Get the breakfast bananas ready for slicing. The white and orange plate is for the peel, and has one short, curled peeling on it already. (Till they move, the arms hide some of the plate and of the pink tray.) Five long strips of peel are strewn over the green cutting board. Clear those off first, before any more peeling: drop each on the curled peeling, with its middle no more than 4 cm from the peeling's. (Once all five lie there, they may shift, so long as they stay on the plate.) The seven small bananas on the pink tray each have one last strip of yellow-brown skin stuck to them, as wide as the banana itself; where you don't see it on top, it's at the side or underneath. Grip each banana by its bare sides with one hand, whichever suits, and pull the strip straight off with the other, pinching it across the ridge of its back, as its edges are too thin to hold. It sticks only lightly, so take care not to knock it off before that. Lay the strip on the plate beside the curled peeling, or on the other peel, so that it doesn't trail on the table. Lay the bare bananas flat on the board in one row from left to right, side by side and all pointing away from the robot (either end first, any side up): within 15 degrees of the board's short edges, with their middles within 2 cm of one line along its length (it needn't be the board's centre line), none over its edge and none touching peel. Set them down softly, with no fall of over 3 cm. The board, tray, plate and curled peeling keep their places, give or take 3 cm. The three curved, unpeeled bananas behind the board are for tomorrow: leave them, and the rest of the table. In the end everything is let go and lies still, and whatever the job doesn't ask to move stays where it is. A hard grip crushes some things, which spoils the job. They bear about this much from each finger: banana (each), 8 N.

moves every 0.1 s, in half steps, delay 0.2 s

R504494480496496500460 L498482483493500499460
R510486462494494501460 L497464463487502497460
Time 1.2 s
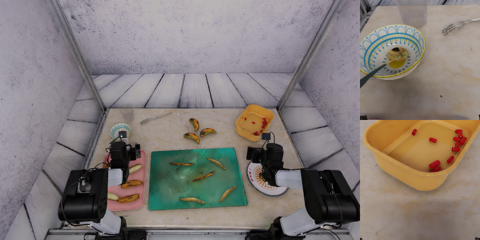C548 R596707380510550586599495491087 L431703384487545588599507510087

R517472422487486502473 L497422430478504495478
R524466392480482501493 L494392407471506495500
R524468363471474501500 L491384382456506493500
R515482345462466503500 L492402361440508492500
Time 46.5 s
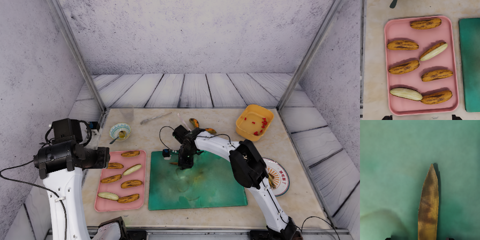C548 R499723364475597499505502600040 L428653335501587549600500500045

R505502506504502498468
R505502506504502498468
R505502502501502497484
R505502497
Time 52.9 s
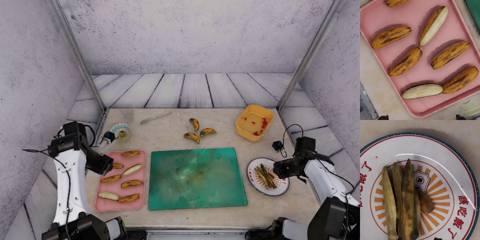C548 R609696341496590544598494520021 L423680340510597522584504447051

R470466417538476523519 L467624532476610528500
R455488462524468522510 L475598526480592523500
R454496489515470517500 L478576518483574520500
R462498503510476511500 L487542509491548513500
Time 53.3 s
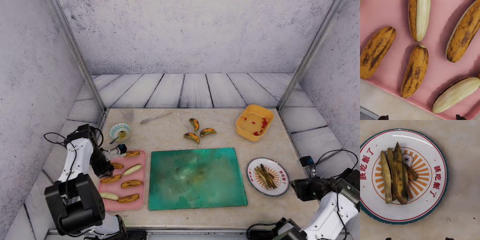C548 R613687323494578562599496515040 L418700346505600504547501412051

R476500505506486508500 L495522498493530508500
R485502505504492507500 L501512493493516504500
R488502504504494507500 L505510488491510500500
R491504504501496506500 L509510487490508498500
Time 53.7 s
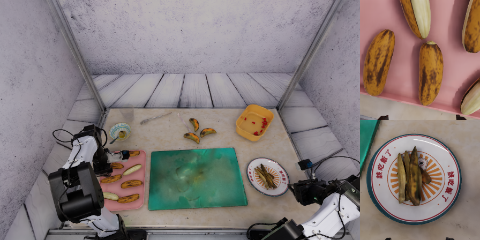C548 R610687324487576564597496524040 L415704348499600503531503405051

R494504501 L509510487492506497500
R496504500 L509510487492504497500
R497504499 L506508486492502497500
R497504499 L505506488495500498500
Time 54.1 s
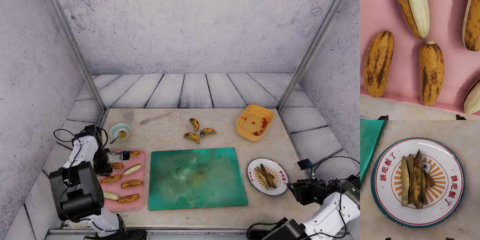C548 R609687324484575565597498526040 L416705348499600502528502404051

R497504499 L504502489
R497504499 L504500494
hold
hold
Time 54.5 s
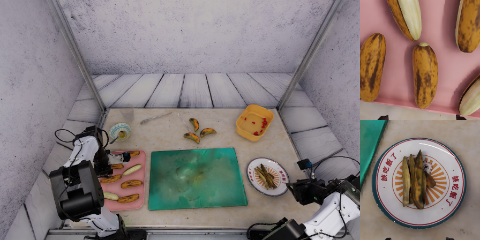C548 R609687324484575564596498526040 L416706347500600499527500404051

hold
hold
L502512504
L508526507
L510540511
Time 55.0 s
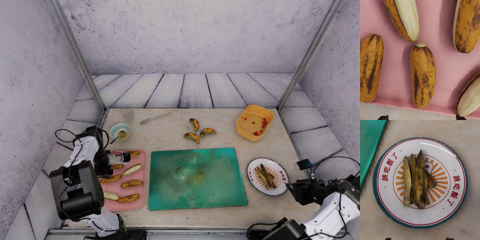C548 R608687324484575564597499526040 L417706346500600499527499404051

L510546520
L506550521505494502500
L503548523505494502500
L500544522505494502500
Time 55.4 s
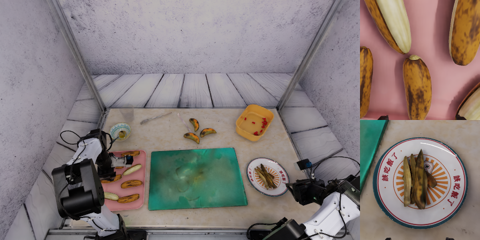C548 R608687324484575564597499526040 L419712346501600497526497403051

L497542521507494501500
L497540517507496501500
L497540513507496501500
L498536510505496502500
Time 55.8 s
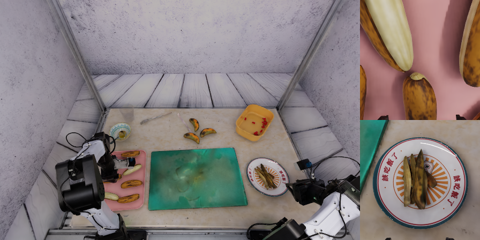C548 R608687324484575564597499526040 L420718346500600497527497404052

L499532507505496502500
L499528507505496502500
L497526508505498502500
L496524511505498502500
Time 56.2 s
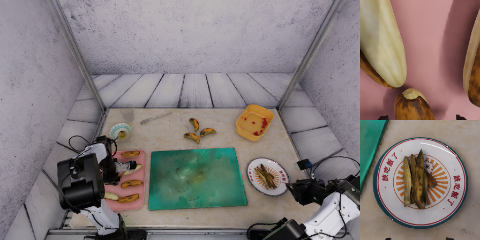C548 R608687324484575564597499526040 L420723345500600497527497404052

L495524513505498502500
L495518513
L495512512
L496510511
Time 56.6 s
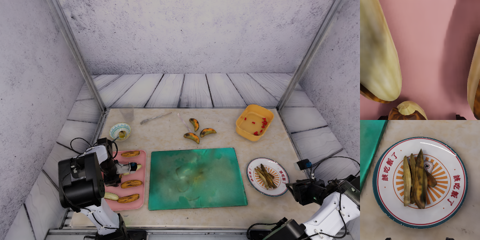C548 R608687324484575564597499526040 L420726345500600498527498404052

L496510511
L496510511
L495510509
L497510508
L497510508
L497502508
L497494508
L497494508503498501471
L497494508503498501471
L496494506503498501485
